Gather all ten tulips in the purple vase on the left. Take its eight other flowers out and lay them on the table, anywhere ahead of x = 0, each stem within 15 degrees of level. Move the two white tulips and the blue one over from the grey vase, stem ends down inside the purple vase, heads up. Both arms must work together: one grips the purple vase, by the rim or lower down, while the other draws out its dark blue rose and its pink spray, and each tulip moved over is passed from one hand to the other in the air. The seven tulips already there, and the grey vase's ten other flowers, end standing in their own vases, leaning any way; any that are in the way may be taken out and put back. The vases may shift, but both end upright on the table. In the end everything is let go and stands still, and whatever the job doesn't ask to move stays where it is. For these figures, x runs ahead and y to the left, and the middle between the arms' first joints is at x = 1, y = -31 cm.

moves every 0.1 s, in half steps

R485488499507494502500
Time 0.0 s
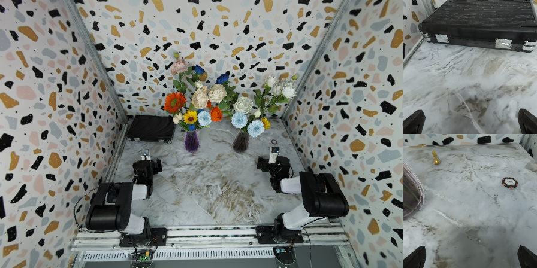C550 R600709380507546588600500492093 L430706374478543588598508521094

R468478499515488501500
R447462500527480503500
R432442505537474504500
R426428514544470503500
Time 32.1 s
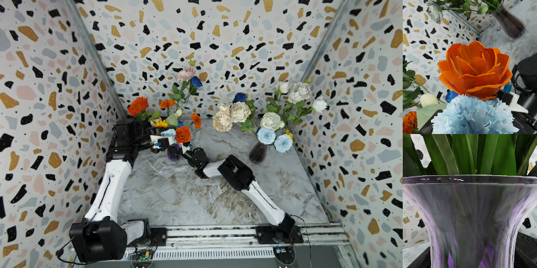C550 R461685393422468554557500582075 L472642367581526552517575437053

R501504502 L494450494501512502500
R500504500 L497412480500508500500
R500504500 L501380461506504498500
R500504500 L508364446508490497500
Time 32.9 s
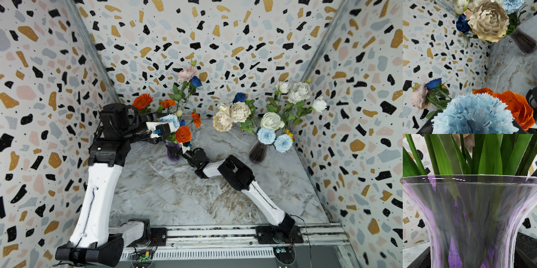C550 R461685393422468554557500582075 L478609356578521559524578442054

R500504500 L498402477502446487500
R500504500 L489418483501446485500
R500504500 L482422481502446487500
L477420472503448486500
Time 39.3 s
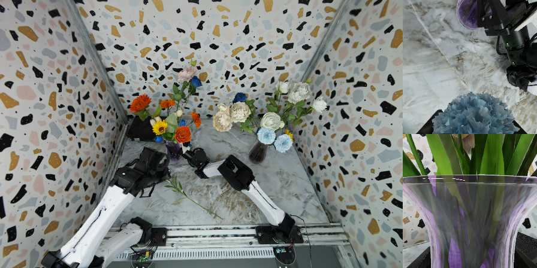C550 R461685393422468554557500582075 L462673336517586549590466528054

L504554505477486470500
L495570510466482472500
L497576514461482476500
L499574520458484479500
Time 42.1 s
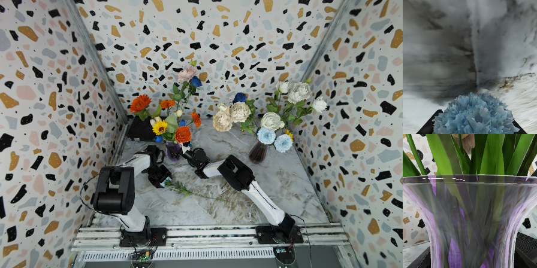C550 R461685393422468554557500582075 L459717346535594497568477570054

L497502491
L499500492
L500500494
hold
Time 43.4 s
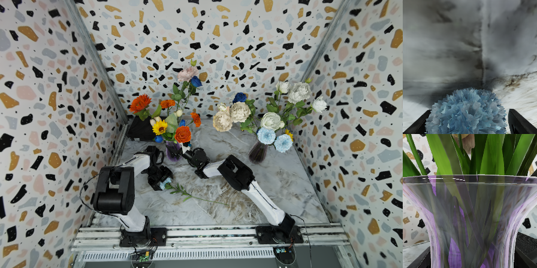C550 R461685393422468554557500582075 L458718344535594495568478570073

hold
hold
hold
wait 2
L497472503
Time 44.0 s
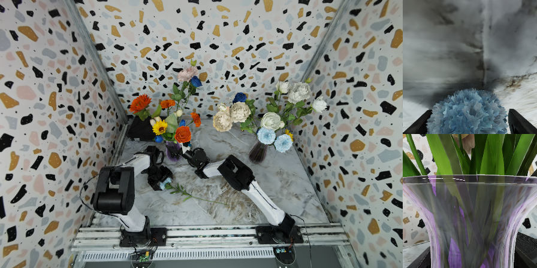C550 R461685393422468554557500582075 L458718344534594495568479570073

L492448503
L485410501504500501500
L478384499509502501500
L469368479519508506500
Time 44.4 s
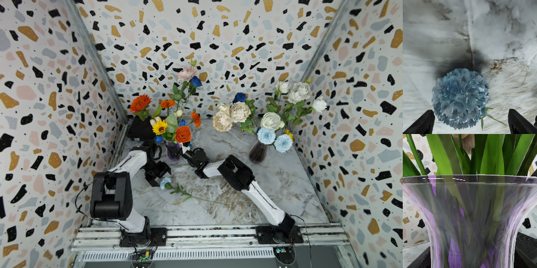C550 R461685393422468554557500582075 L456705346534594499568477569073

L464368460524516513500
L464376447528520518500
L465380449531522521500
L474402463533524522500
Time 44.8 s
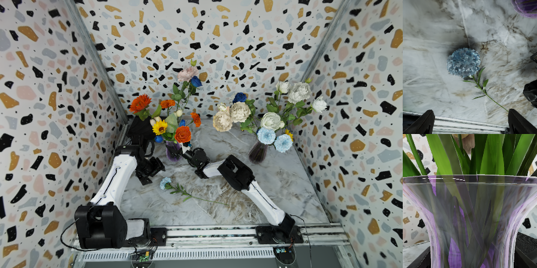C550 R461685393422468554557500582075 L452685340527595513575470559073

L482420473534524524500
L493440488537524525500
L501446497540524524500
L506448511545524524500
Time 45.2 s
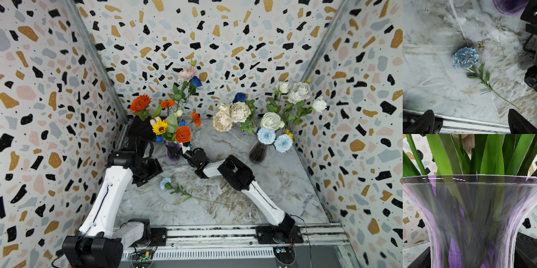C550 R461685393422468554557500582075 L452676335519595526585471545073

L507450519547522524500
L508454529549522525500
L510458533551520524500
L510462535551520524500
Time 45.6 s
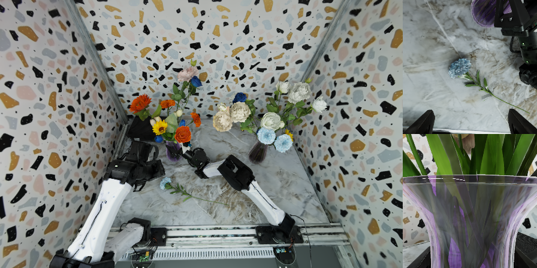C550 R461685393422468554557500582075 L454671336514589543592473527073

L511460536553518523500
L512456538555518523500
L514454540555518523500
L515450541557518522500
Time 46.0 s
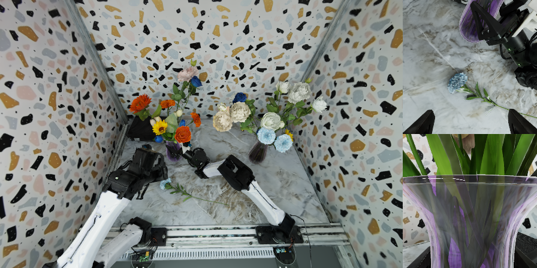C550 R461685393422468554557500582075 L457668337511580559597479509073

L517448543557518522500
L517446543556518520500
L519442542558518520500
L521438541560518519500
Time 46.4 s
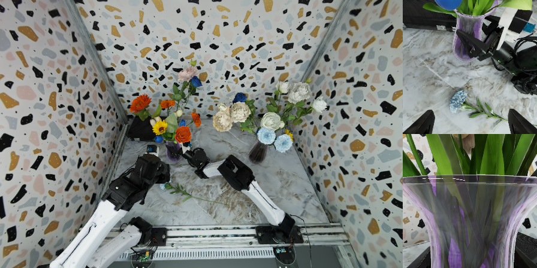C550 R461685393422468554557500582075 L460664340512566574599489494073

L522436539560518519500
L524434538560518519500
L524430538560518519500
L525428535561518516500
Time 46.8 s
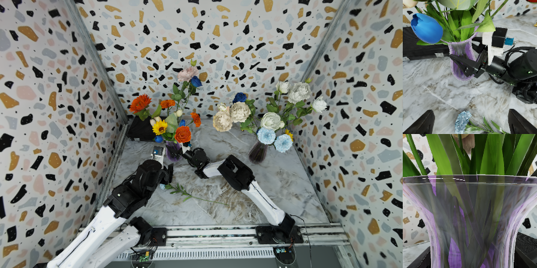C550 R461685393422468554557500582075 L464660343515550585598504481073

L527426535561518516500
L530424532561520516500
L532420529560522514500
L533418526562522514500
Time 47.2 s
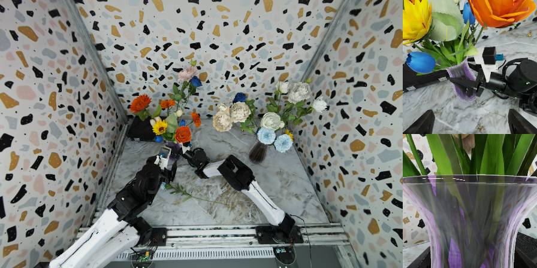C550 R461685393422468554557500582075 L467657347520533592594520473073

L534416524562524514500
L539416520562526514500
L538412518562528514500
L535410515564528513500
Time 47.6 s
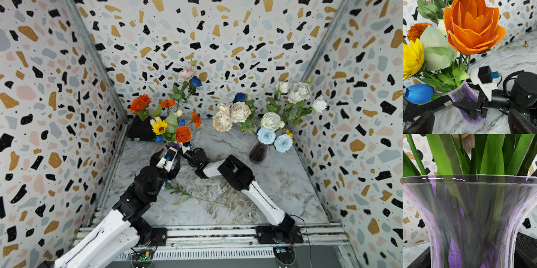C550 R461685393422468554557500582075 L471653350528516595588536468073

L536410512564528513500
L535416509559526511500
L534422505554526508500
L523432500542518504500
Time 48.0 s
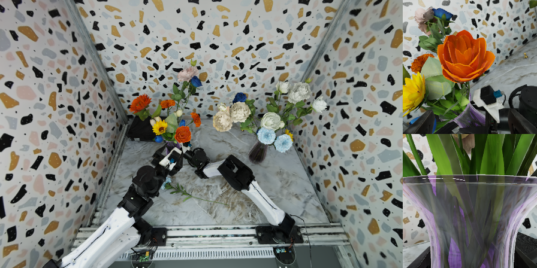C550 R461685393422468554557500582075 L475648353538501593581549467073

L517440494533514499500
L511448490526510497500
L506458492521506494500
L502466493517504494500
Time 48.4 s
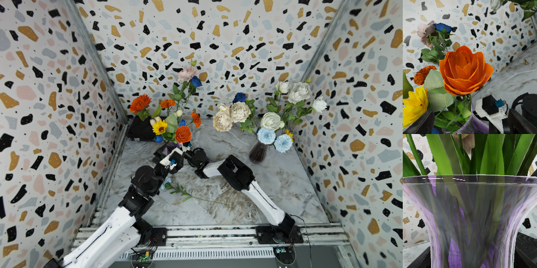C550 R461685393422468554557500582075 L477645353541495591579552467073

L502468493515504495500
L500470494513502495500
L499474496511502496500
L497482499508500497500
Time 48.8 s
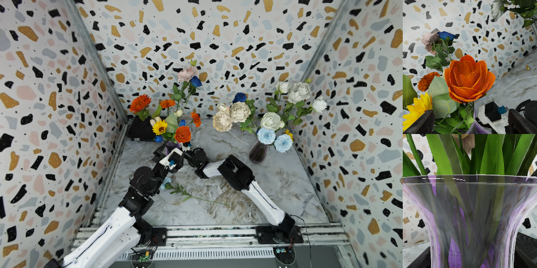C550 R461685393422468554557500582075 L477641352542490590579553469073

L497492499
hold
hold
L501504502
hold
L501504502
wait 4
L513500523
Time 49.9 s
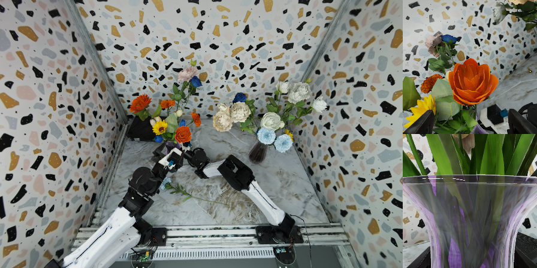C550 R461685393422468554557500582075 L477641353542488590579553469073

L523498545
L521492541
L518470538506500498500
L513448531512500493500
